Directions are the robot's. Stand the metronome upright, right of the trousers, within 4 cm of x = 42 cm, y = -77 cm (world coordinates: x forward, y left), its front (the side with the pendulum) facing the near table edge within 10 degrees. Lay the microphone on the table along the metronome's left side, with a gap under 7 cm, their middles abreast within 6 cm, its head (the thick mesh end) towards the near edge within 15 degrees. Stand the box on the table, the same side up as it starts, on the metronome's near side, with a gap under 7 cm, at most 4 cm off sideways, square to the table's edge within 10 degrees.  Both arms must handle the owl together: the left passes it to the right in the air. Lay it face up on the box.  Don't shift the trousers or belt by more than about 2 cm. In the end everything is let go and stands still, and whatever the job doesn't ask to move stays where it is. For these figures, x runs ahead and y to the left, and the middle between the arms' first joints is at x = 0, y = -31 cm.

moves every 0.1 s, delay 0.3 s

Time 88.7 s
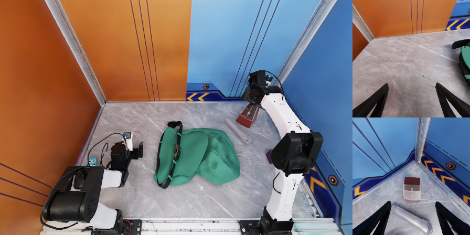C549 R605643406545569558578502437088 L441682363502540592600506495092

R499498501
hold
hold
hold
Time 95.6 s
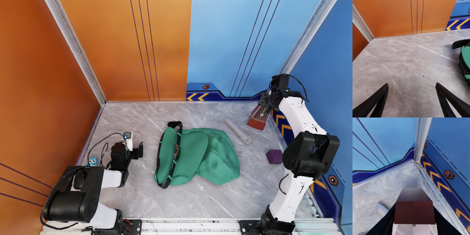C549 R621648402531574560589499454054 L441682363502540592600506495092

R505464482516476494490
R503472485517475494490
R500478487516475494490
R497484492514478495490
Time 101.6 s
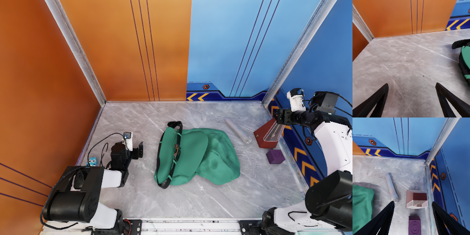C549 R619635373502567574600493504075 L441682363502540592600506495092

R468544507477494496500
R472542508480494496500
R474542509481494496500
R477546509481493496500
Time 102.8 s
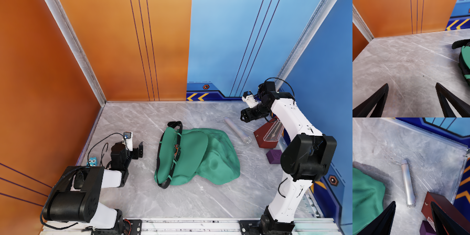C549 R593662388495592539595492531069 L441682363502540592600506495092

R495535496488493498500
R495531495489494498500
R495527493490495498500
R495525493490495498500
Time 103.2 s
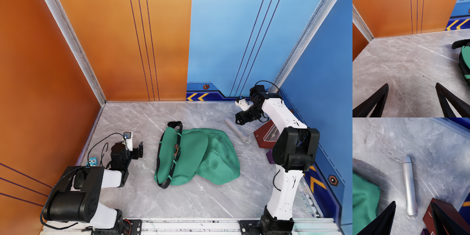C549 R590673391495595530592494538069 L441682363502540592600506495092

R495524492490495498500
R496525492490495499500
R496526491490495499500
R496526490490496499500
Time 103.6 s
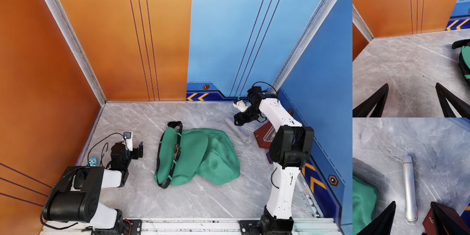C549 R590677392494596527591494540069 L441682363502540592600506495092

R496524490490496499500
R496521490491497499500
R496518490492497499500
R496517489492497499500
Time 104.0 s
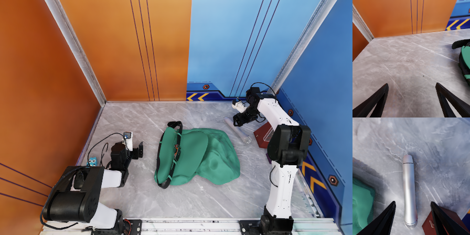C549 R590679393494597524590495542069 L441682363502540592600506495092

R496516489492497499500
R496517489492497499500
R496517489492497499500
R496515490493498499500
R498510493495499499500
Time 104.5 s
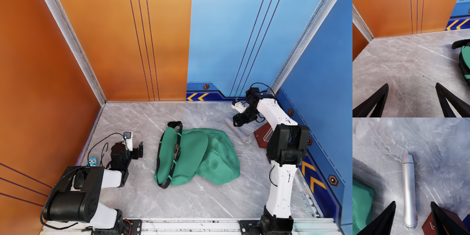C549 R590680393494597523590495543069 L441682363502540592600506495092

R500503496
hold
hold
R501499501
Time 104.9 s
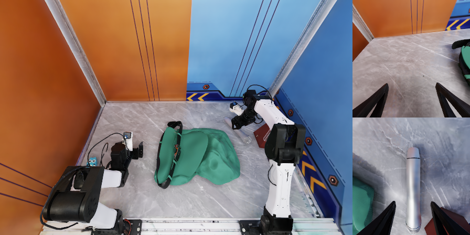C549 R588684390494598517589497545069 L441682363502540592600506495092

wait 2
R502504499
R503509498499501500500
R503516498497501501500
R503521497496501501500
R503524497496501501500
R503522498496501501500
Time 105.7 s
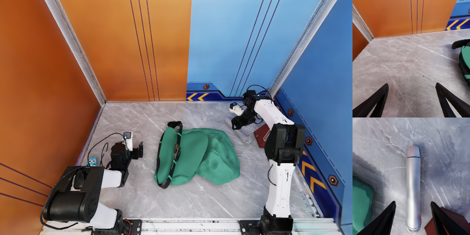C549 R589685390495598516589497545069 L441682363502540592600506495092

R502518498497501500500
R502514498
R502513500
R502513501498501501500
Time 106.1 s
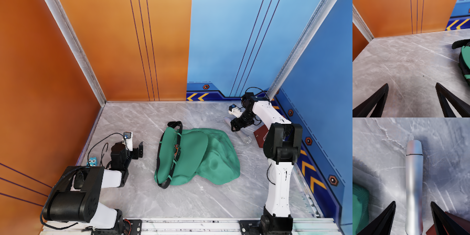C549 R589690390495599513589499545069 L441682363502540592600506495092

R501515501
R501514501
R501508501
R501503502
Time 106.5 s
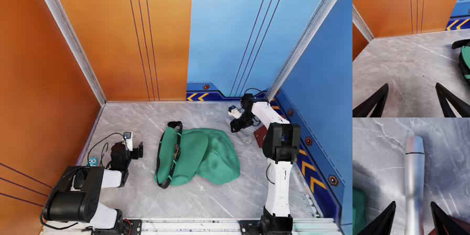C549 R589692390495599512589499545069 L441682363502540592600506495092

R501502502
R501502502
R501502501
R501502500
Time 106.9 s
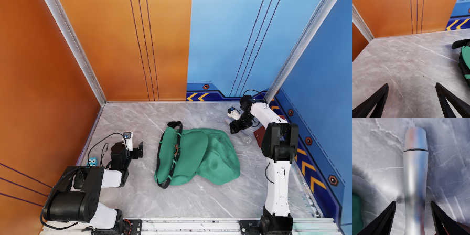C549 R589695390495599510589500545069 L441682363502540592600506495092

R500502500
R499502499
R499502499
R499502499
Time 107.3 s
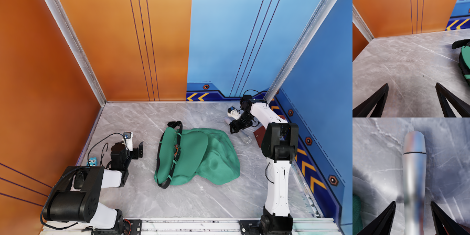C549 R589695390495599511589500545069 L441682363502540592600506495092

hold
hold
hold
R500500499499500500460
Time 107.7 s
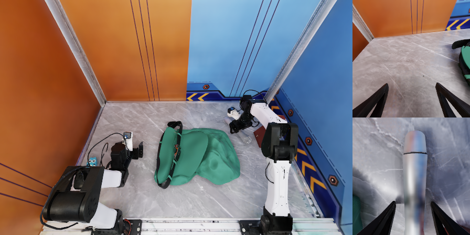C549 R589695390494599511589500545069 L441682363502540592600506495092

R500500499499500500460
R500500499499500500460
R500500500500500500463
R500500500500500499463
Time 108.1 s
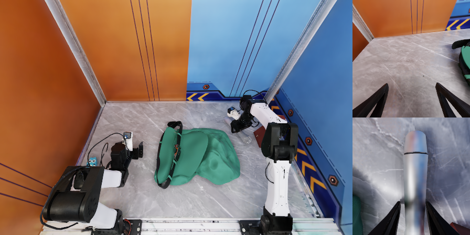C549 R588695390494599511589500546044 L441682363502540592600506495092

R500500500500500500463
R502491500501502500490
R503482500501504500490
R509469491502511500490
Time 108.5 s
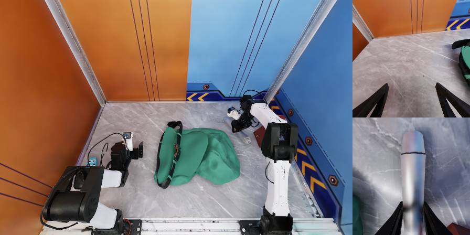C549 R588695391494599511589500545038 L441682363502540592600506495092

R515457484503517500490
R523460473504523499490
R528461468505526499490
R523467478507521498490
R519482488507518497490
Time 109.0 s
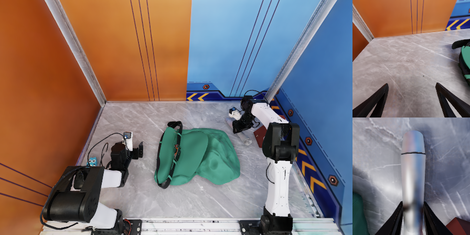C549 R590694387494600508593503537038 L441682363502540592600506495092

R514494495507514497490
R512500494506513497490
R511496495506511497490
R511489499508510497490
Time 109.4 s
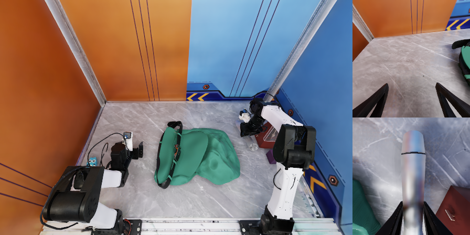C549 R597690378496600507599503517038 L441682363502540592600506495092

R510489499506508497490
R509491499505507497490
R508493498504506497490
R508495496503505497490
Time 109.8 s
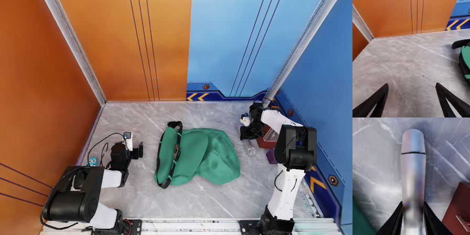C549 R597695376496600509600504508038 L441682363502540592600506495092

R507498495502505497490
R507500495501504497490
R506500495501503497490
R506500495501503497490
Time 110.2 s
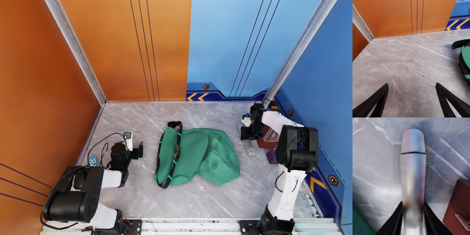C549 R598695375496599510600503504038 L441682363502540592600506495092

R506500495501502497490
R506500496501502497490
R505500496501502498490
R505500496501502498490
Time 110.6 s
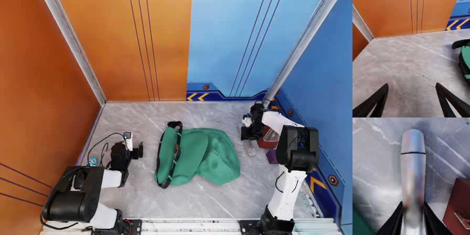C549 R598695375497599511600503502038 L441682363502540592600506495092

R505500496501502498490
R505500496501502498490
R505500496501502498521 L494500495500500500494
R505500496501502498521 L488499489500500500494
R505495495502502497519 L477499479500499500486
R505486498503501497500 L471497473500499500489
R505483498503501497500 L473498472500501501494
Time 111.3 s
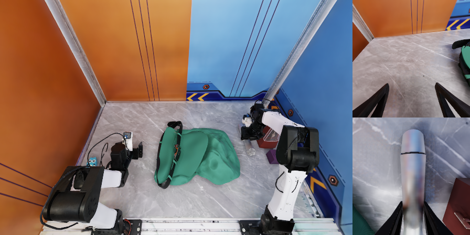C549 R598696375497599511600503502048 L440682362501540592600506496088

R504473499506500498500 L476500471499501501500
R503463498508499498500 L478502469498502501500
R502456498510499498500 L477503468497501500500
R500455498511495500500 L476503467497501500500
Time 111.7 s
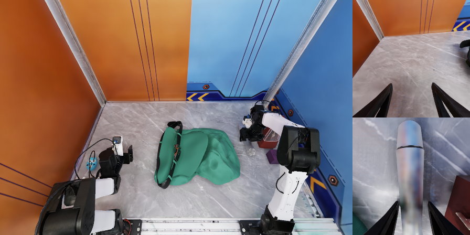C549 R599696374498599511600502501057 L429680355496538592600506501076

R497459496511492501500 L478506467496501500500
R496464494511489502500 L480509466495501500500
R492469494511486503511 L482510466495501499500
R488471495513483504511 L481510466495501499500
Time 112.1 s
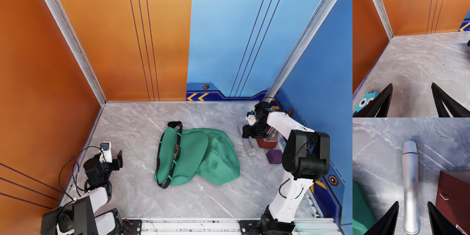C549 R599686373499598520600501501057 L417677345490536593599508507076

R486472496514482505505 L482510467495501498500
R483474496515482505506 L483511468495500498500
R482474496516482505506 L483509470496500498500
R480476496516482505500 L482506473497500499500
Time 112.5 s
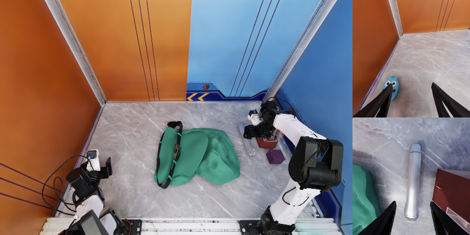C549 R598679369494596527599503511068 L406677335483538591598510515076

R477475495517480506500 L478508478498498500500
R474475494518479507500 L475511484499497501500
R477477495517482506500 L480510490500498501500
R473476493518481506500 L483508498501499503500
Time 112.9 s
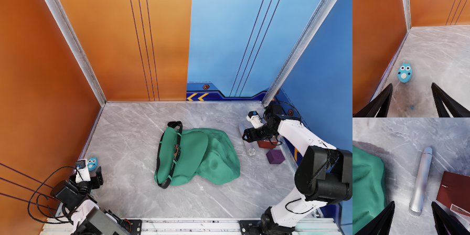C549 R594675365485593535597506525073 L396680324475542587597509523076

R468475491520479507500 L484502505503500506500
R461473486522477508500 L488498507503500506500
R457471484523476509500 L492495505503500505500
R466474492519481507500 L494491503503500506500
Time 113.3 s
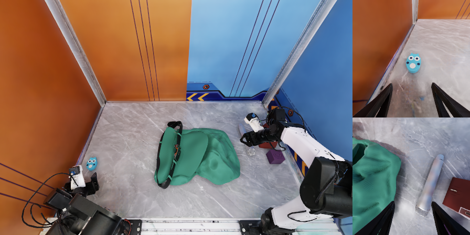C549 R588672360473587542591509540073 L391687320473546584596506528076

R463474491519481507500 L496494502502500503500
R461475489520481507500 L498497501
R464479487517483507500
R462475487519482507500
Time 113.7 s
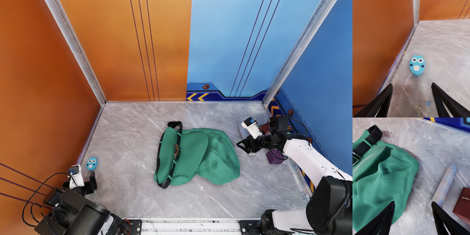C549 R580668354460578549583508555073 L388687321470543585595510528076

R460473487520482508500
R463476487518483507500
R462474485518483508500
R464473487518484508500
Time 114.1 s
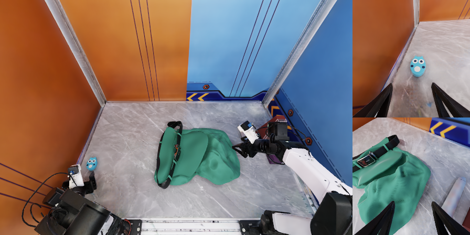C549 R571665348449569552575506566073 L388686321470543585595511528076

R464476485517484508500
R474478491514488507500
R478479493513489507500
R479481493513490507500
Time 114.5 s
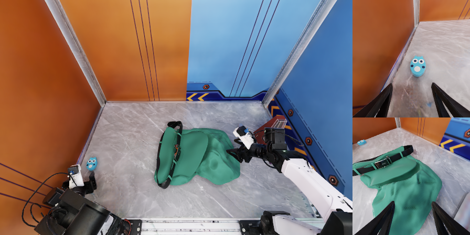C549 R562662342438559552565501576073 L388687321470543585595510529076

R478482491512490507500
R479481492511490506500
R482481494511491506500
R484482495510492505500
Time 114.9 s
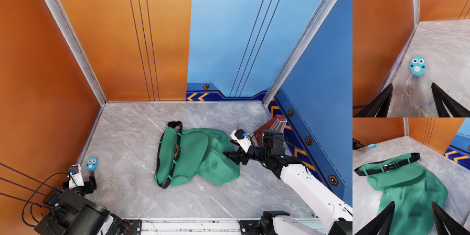C549 R557660340431552551559498581073 L388687321470543585595510528076

R487485494508493505500
R487484495509493505500
R486485494509493505500
R486485493509492505500
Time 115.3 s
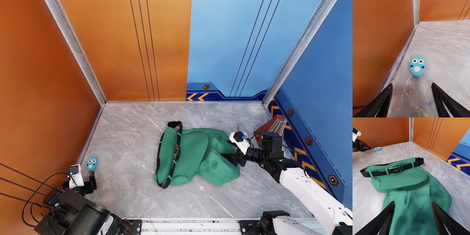C549 R553658338427546550554495584073 L388687321470543585595510528076

R488486495508493504500
R491486497507495504500
R492487497506496503500
R493489496505496503500
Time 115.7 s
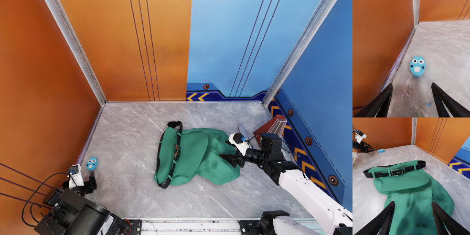C549 R551658337424542549552493585073 L388686321470543585595510528076

R493488496505496502500
R494491497504497502500
R496494498503498501500
R498498500
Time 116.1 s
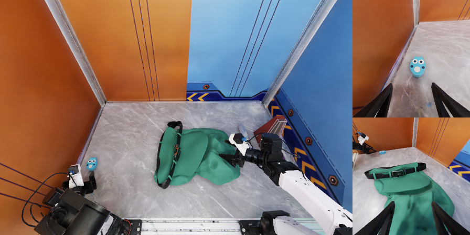C549 R551656337422540549550492586073 L388686321470542585595510528076

hold
hold
hold
hold
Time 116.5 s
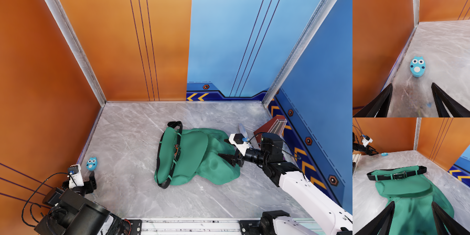C549 R549654336421537549548489587073 L388686321470542585595510528076

L500504507499503498500
L499508515497506497500
L499512523496509495500
L500512524497509495500
L501513520497508496500
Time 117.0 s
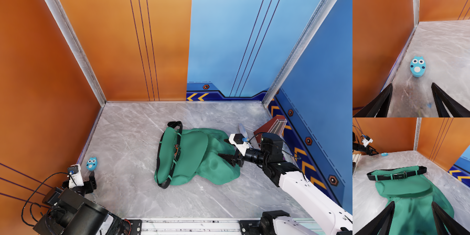C549 R549654336421537549548489587073 L388687322472544585596509527076

L502512515497507497500
L502508513498506498500
L502506511499505498500
L504507508499505498500
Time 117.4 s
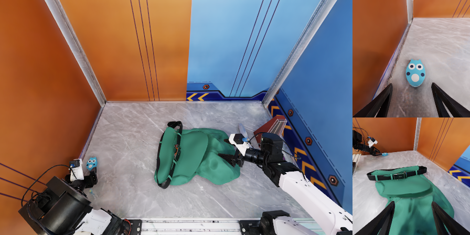C549 R549654336421537549548489587073 L387691329483548586598503518076

L505508507498504497500
L505507507498504498500
L505507508499504498500
L504507505499504498500
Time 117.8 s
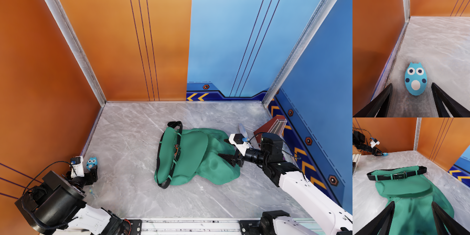C549 R549654336421537549548489587073 L386693333487549586599501514076

L504506502499503498500
L504502501
L504502500
L505503500
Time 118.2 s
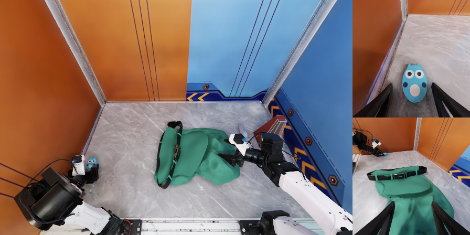C549 R549654336421537549548489587073 L387695335491550586599499511076

L505503500
L504503500
L503503499
L502502499
L502501499
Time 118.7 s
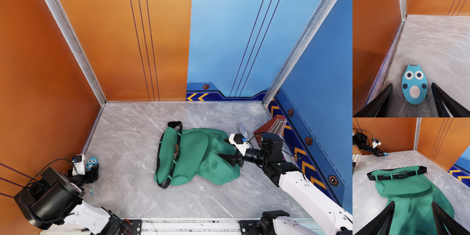C549 R549654336421537549548489587073 L387694336492550586600499510076

hold
hold
L501500500500500500460
L501500500500500500460
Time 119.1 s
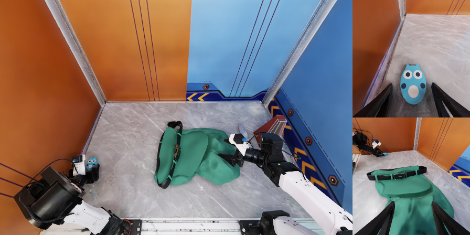C549 R549654336421537549548489587073 L387695335493551586600499509076

L501500499500500500460
L500501499500499500460
L500501499500499500460
L500501499500499500460
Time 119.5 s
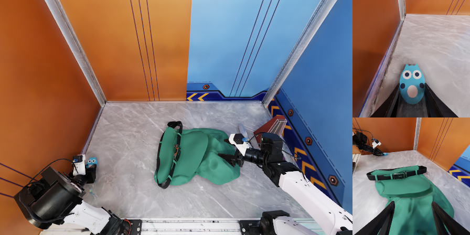C549 R549654336421537549548489587073 L387695336493550586600499509044

L502493499499503500490
L504485500499506500490
L515471501499514500490
L522458503501520501490
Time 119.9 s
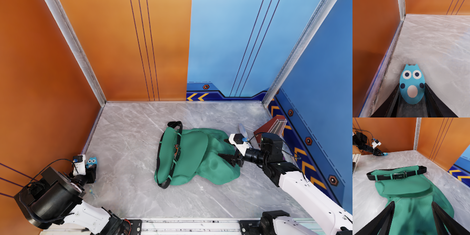C549 R549654336421537549548489587073 L388695335493550586600499509044

L537455504501526500490
L551461502500528498490
L559473501498527496490
L558479498498525495490
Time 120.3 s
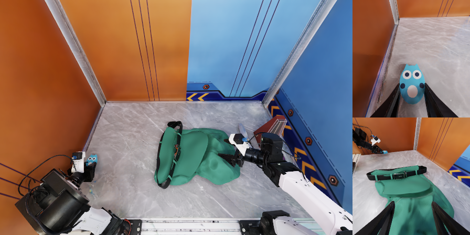C549 R549654336421537549548489587073 L391686336502551586600502497044

L550480498499521496490
L546479500500520498490
L546477501501519499490
L546477502501519499490
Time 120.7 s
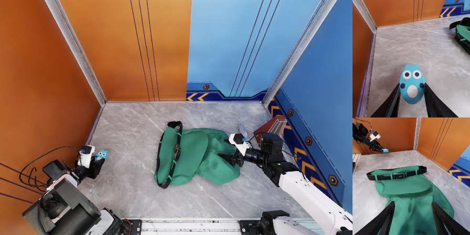C549 R549654336421537549548489587073 L407678338525552582596500471044

L546478502502518499490
L545479502502517499490
L545479502502517499490
L531481502502512499490
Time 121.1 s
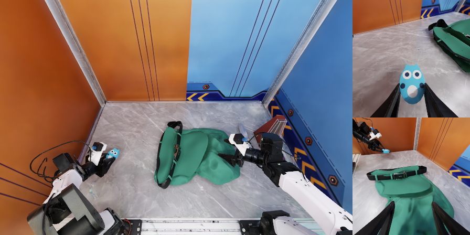C549 R549654336421537549548489587073 L422674338542552574587499451044

L530482503502511499490
L533482504502512499490
L541481505502515499490
L531482505502511499490
